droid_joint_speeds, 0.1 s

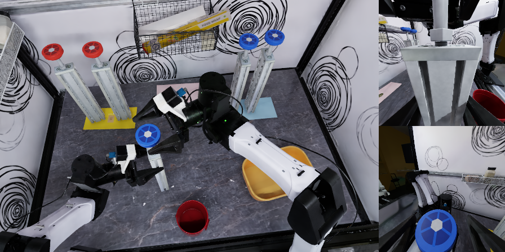R joints 37 110 95 18 -80 4, 273 110 381, -46 89 1, 89 46 0, 91. L joints -10 78 23 59 65 -3, 270 104 233, 26 -96 3, -96 -26 0, 61. Camera 15 4 865, 50 1 -87, -1 -100 -1

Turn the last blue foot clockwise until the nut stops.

[-0.01, -0.03, -0.04, -0.06, -0.01, -0.04, 0.00, 0.00, 0.00, 0.00, 0.00, 0.00, 0.00, 0.58]
